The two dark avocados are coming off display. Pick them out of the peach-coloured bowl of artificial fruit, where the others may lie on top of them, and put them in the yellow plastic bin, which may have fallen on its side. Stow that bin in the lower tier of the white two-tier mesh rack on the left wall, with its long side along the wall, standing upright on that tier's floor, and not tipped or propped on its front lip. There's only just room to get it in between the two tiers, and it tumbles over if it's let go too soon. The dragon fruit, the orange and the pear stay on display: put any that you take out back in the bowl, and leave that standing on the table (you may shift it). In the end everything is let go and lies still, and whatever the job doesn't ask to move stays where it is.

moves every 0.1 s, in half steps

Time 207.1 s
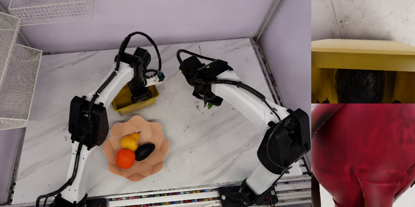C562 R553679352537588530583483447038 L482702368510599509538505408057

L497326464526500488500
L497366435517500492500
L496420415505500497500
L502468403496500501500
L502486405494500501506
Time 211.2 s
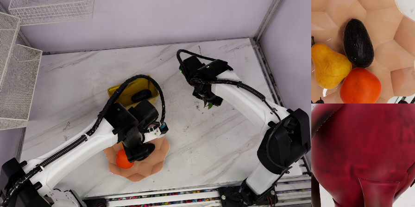C562 R553679352537588530583483447038 L482684303505600501537499407067

L528590524502494510500
L526590525505496505500
L519572520504496501500
L517564521506498499500
L517556521505498497500
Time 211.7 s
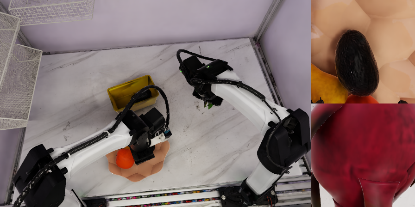C562 R553679352537588530583483447038 L484698304501600501538500408067

L512556518
L510548516
L510542514
L510536514
L505536511
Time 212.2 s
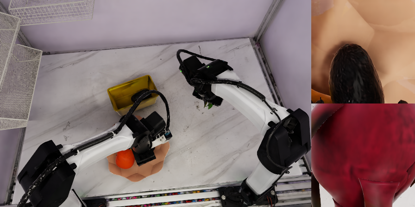C562 R553679352537588530583483447038 L485705305503600502539501408067

L502534510
L502532508
L500532508
L498530507
L497528505
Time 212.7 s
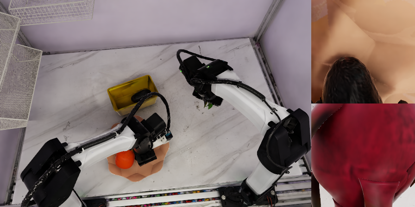C562 R553679352537588530583483447038 L486709306504600503539501408067

L495524503
L495522503
L495520503499500504495
L494518501499500504495
L494516501499500504492
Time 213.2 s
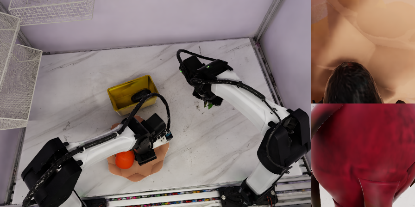C562 R553679352537588530583483447038 L487710306504600504539502408062

L494516501497500505492
L494514501497500505492
L494508501499500504492
L496502501500500502492
L498500500500500502492
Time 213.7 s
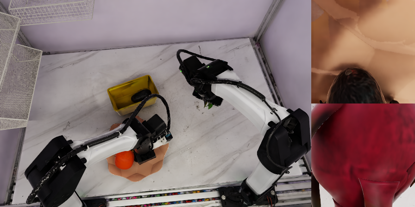C562 R553679352537588530583483447038 L486711306502600503539502408052

L498500500500500500492
L500500500500500500492
L500500500500500500495
L500500500500500500506
hold
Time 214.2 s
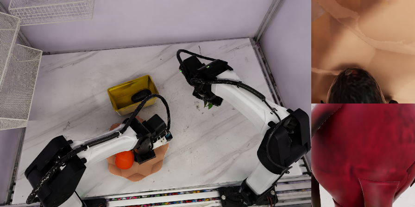C562 R553679352537588530583483447038 L486711306502600503539502408050

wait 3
L506480499
L512460497
L518432500
L527410502
L524386498
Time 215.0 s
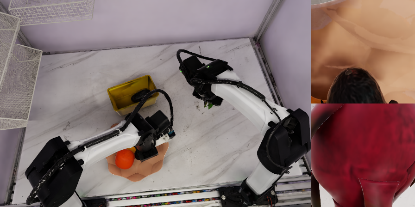C562 R553679352537588530583483447038 L489704307501600503538502408051

L515372494
L498364507
L482360521
L467398541500500500500
L454440558500502500500
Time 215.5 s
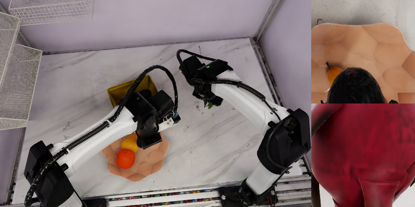C562 R553679352537588530583483447038 L490682313504600505540503408051

L449476563499506502500
L459492571498508500500
L470494579501510498500
L474492582503510495500
L475490584505512495500
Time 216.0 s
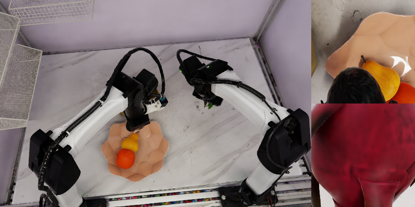C562 R553679352537588530583483447038 L481682328502600505540504408051

L477490586504512493500
L477490586504510493500
L477492584504510493500
L476492582504510493500
L478492579502510493500
